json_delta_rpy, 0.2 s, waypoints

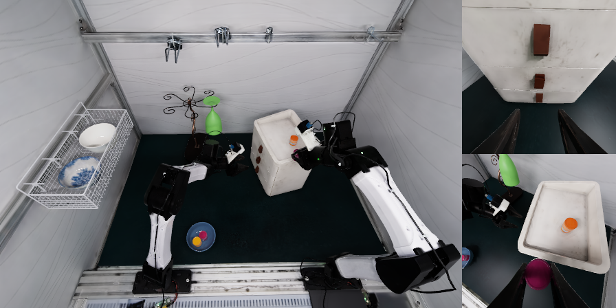R 339 -186 317, 64 34 -69, 48 -88 2, 32. L 452 -6 125, 25 -91 -32, -96 -27 2, 55. Camera -130 65 879, 64 -1 -76, -2 -100 0

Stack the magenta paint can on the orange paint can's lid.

{"right": {"position": {"x": 51.2, "y": -26.2, "z": 22.7}, "rotation": {"roll": 0.7, "pitch": 1.3, "yaw": -12.6}, "grip": 0.00}, "left": {"grip": 0.63}}
